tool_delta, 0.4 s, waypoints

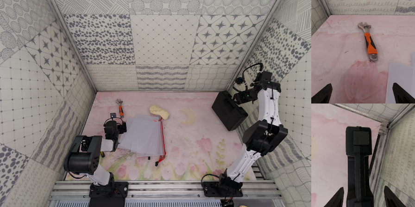R 522 638 568, -1 86 51, 95 -15 27, 60. L -268 819 498, -16 48 86, 99 6 15, 94. Camera 881, 0 77 64, 100 0 0

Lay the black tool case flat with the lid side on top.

R498497502504499500501
